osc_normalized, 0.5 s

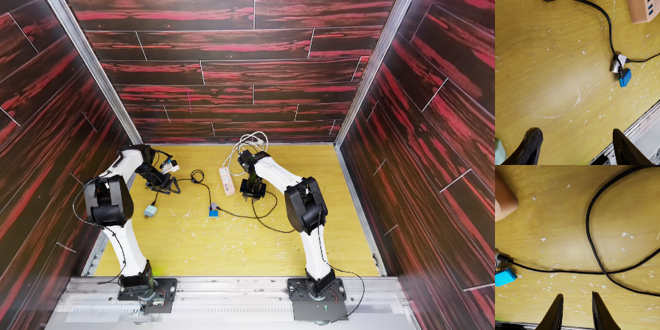R 328 -68 88, -9 15 -98, -18 -97 -13, 29. L 357 270 110, -11 -47 -88, -28 -83 48, 69. Camera -128 -64 891, 63 1 -78, 0 -100 -1

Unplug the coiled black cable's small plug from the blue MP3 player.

[-0.017, 0.438, -0.021, 0.061, -0.084, 0.215, 0.40, -0.078, -0.143, 0.018, -0.291, 0.069, 0.198, -0.48]
